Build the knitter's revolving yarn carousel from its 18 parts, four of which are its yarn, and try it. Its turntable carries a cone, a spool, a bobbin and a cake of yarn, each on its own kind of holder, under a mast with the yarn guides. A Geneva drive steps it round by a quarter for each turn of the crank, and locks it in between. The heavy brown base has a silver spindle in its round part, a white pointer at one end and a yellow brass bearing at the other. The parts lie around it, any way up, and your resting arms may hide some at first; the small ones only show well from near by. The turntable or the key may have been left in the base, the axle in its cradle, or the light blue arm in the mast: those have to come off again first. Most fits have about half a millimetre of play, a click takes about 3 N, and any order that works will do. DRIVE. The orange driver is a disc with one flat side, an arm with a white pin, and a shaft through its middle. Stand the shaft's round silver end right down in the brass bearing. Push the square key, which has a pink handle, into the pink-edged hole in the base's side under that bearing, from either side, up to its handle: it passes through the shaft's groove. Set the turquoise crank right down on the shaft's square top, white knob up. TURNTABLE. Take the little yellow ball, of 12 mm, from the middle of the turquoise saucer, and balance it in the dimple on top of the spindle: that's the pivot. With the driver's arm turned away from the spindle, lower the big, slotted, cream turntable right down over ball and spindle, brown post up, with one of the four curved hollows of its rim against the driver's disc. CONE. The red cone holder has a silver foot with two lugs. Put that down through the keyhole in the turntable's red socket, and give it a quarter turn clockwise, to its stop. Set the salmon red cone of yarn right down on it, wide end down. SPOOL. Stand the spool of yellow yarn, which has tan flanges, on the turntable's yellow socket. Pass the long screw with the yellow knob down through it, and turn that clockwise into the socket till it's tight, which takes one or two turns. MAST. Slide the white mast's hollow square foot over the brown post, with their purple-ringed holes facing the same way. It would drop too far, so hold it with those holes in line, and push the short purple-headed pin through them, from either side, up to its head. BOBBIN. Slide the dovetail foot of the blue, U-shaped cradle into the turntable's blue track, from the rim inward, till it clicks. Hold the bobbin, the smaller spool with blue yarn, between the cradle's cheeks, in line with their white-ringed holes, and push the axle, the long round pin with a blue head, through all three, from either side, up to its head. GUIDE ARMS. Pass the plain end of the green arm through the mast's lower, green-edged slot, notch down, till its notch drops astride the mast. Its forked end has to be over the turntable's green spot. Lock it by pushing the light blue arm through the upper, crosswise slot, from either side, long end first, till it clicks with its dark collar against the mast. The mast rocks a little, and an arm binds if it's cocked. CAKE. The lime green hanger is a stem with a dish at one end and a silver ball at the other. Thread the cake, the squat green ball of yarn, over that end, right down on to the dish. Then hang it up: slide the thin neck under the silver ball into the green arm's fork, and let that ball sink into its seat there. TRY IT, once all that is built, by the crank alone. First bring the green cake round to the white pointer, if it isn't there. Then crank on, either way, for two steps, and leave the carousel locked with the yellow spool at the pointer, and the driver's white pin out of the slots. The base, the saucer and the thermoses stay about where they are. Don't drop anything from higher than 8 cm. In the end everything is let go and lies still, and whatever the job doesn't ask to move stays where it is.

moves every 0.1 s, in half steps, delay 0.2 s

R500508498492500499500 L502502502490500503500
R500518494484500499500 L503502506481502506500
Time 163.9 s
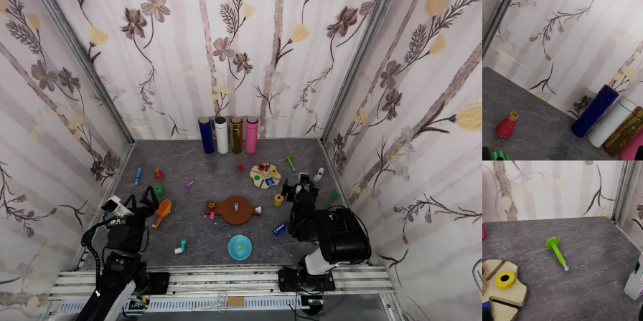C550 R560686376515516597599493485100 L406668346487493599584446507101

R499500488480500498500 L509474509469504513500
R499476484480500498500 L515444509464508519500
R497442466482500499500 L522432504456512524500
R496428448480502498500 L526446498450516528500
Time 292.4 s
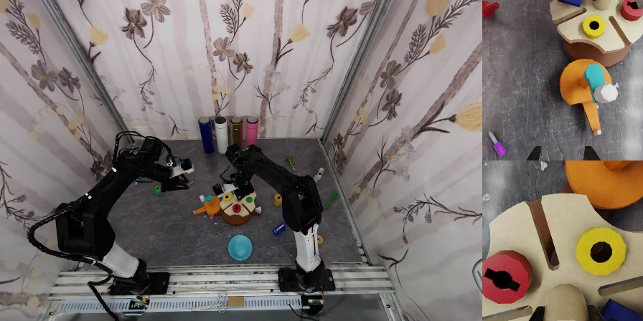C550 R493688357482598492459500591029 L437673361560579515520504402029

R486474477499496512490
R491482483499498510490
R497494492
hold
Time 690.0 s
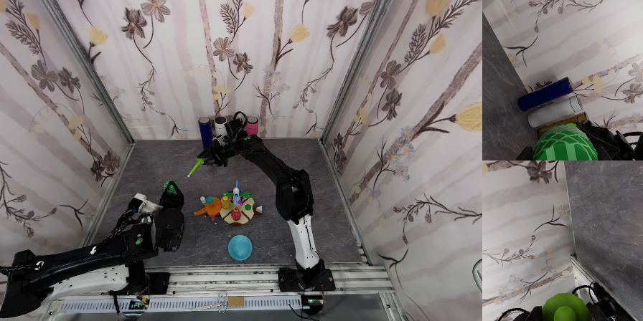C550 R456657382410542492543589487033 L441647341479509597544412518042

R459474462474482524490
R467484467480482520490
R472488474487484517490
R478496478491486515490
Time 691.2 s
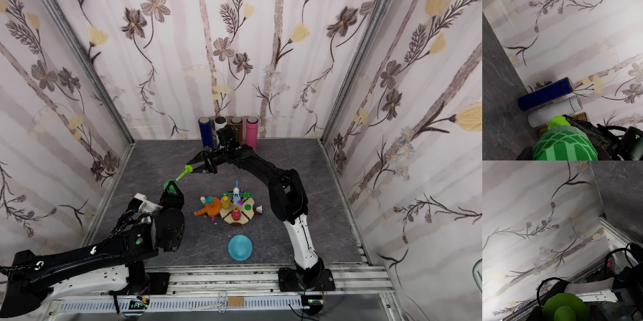C550 R447658373407525472534586462033 L441647341479509597544412518042

R489490489505492510490
R489490489505492510490
R491490491505492510490
R492492495505494506490
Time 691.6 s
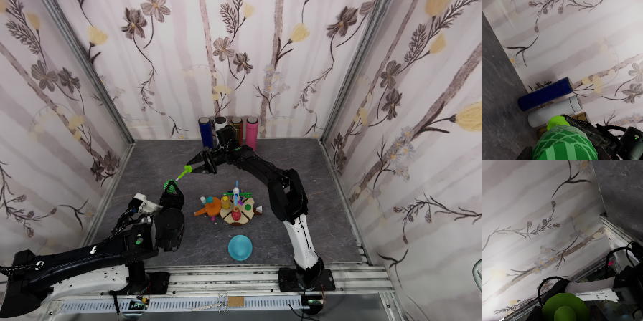C550 R446658373407523471533586462033 L441647341479509597544412518042

R496496500504496504490
hold
R500496502
R500492502
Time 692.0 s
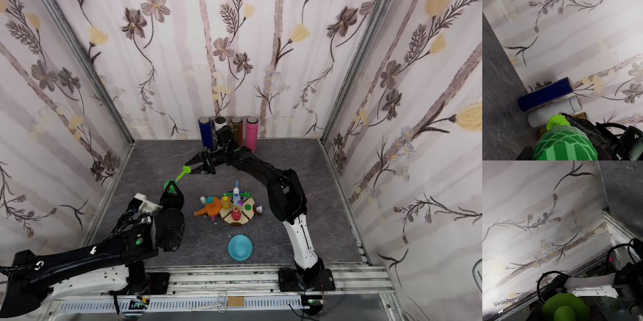C550 R445658371407521468532587464033 L441647341479509597544412518042

R500490502
R500492502
R500492502
R500492502
R502494502
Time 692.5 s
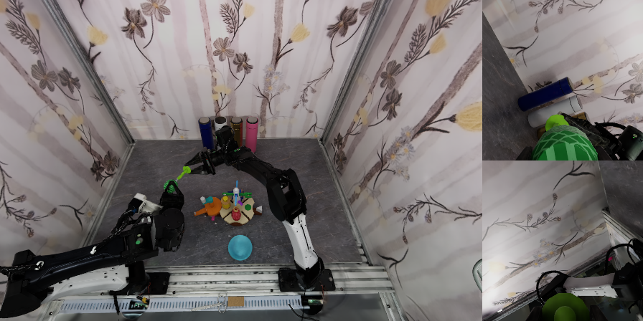C550 R445658371408521468532588464033 L441647341479509597544412518042

R502498500
hold
hold
hold
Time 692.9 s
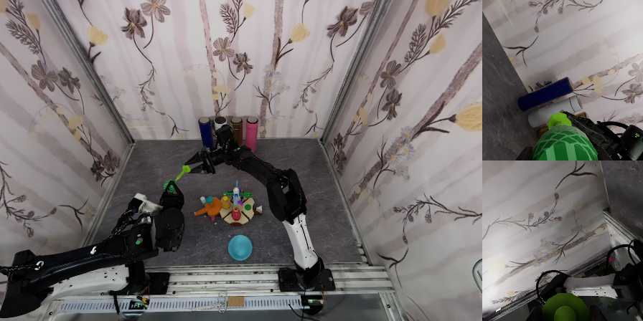C550 R445657372407520468531589466033 L441647341479509597544412518042

L506506497
L511510493
L513512491500502500490
L513514491
L509514491
L509516491
L505514492500496504490
